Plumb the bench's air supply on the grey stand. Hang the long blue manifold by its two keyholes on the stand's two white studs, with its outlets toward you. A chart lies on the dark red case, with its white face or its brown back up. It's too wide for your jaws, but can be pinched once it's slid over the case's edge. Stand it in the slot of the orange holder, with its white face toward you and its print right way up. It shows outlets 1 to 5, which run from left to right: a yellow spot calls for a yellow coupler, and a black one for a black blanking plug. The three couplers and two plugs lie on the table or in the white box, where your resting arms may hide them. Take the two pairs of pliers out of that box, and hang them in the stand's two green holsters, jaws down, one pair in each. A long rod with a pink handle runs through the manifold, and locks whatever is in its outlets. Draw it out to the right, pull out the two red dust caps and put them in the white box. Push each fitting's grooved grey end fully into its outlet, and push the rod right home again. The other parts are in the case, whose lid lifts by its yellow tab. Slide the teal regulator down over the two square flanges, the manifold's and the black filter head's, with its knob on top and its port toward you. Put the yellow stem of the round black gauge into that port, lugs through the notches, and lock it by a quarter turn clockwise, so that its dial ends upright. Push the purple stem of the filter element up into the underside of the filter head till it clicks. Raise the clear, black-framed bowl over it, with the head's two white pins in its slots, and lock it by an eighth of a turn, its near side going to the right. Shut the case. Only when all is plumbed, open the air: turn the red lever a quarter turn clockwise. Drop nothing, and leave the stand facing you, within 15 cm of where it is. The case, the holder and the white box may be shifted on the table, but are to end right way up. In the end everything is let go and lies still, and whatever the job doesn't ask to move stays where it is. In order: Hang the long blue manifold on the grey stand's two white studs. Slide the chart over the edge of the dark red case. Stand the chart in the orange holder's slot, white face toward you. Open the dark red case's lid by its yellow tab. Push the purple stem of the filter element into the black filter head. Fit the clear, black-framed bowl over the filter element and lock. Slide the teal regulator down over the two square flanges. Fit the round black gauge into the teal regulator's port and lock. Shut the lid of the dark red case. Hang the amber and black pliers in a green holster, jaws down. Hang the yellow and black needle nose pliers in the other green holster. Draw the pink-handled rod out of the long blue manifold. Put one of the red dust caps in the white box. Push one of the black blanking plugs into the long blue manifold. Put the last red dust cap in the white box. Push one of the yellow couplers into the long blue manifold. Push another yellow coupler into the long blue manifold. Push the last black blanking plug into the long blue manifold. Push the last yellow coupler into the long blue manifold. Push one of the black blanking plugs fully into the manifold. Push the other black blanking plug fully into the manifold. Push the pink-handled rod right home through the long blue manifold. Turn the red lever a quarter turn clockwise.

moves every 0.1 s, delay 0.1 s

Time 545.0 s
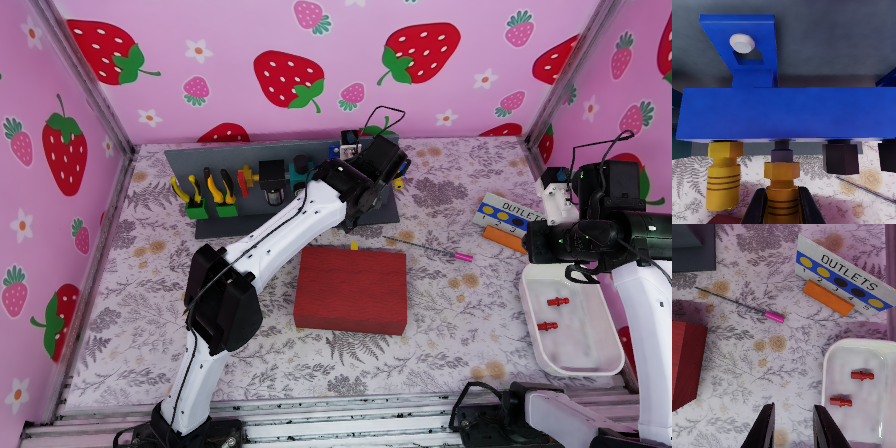C557 R587655344497587550600500505027 L507671386492576564599501511018

L499500507
L499500506
L499500505
L499500502
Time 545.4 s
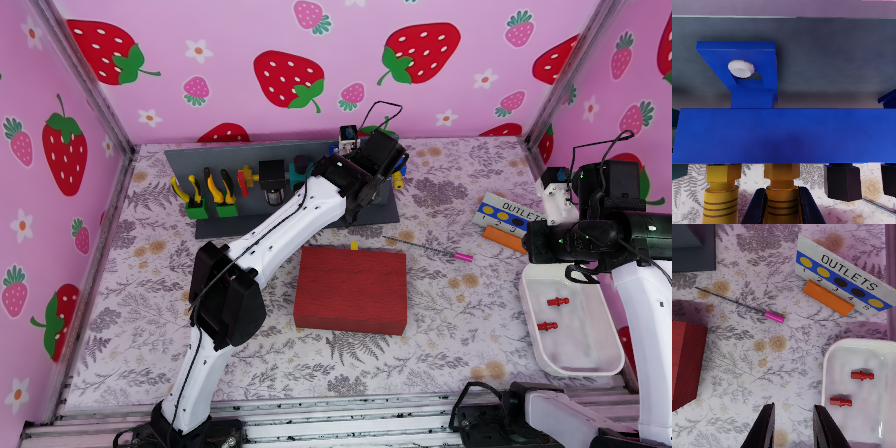C557 R587655344497587550600500505027 L507671388492576564599501511018

L499500503
L499500503
L499500503
L500500503
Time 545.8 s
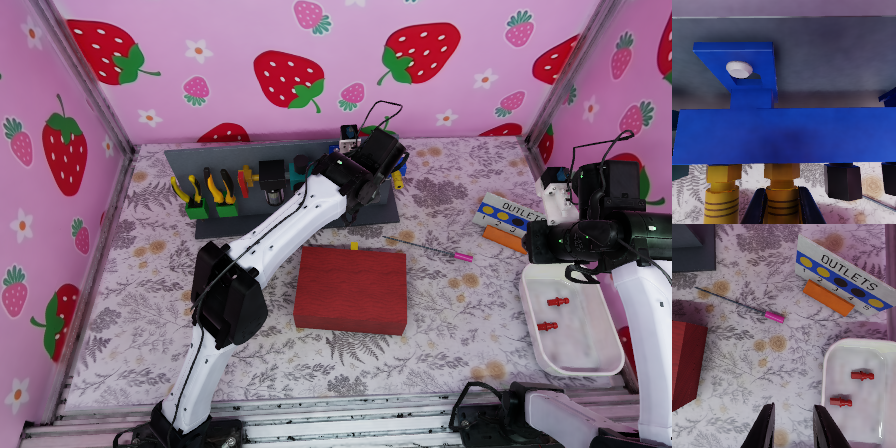C557 R587655344497587550600500505027 L507671388492577564599502510018

L500500503
L499500503
L500500503
L500500503
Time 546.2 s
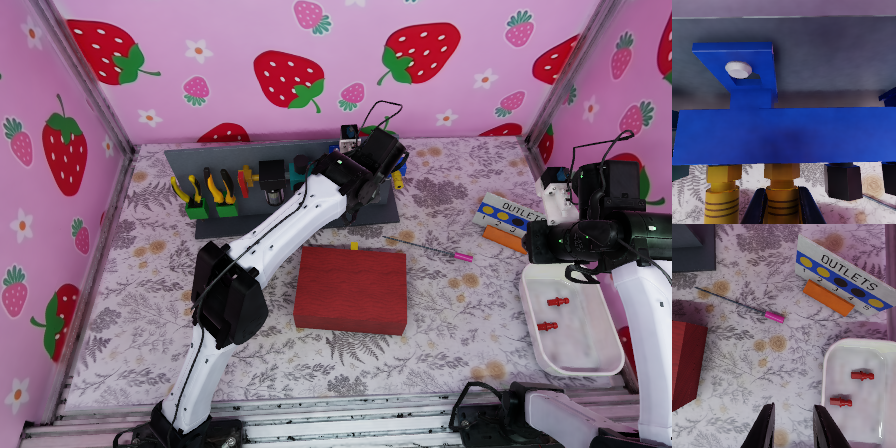C557 R587655344497587550600500505027 L507671388492577563600502510018

L500500503
L500500503
L500500503
L500500503
L500500502
L500500502
L500500502501499499514
L500500502501499499509
L500500502501499499508
L501501494
L503501489497502502500
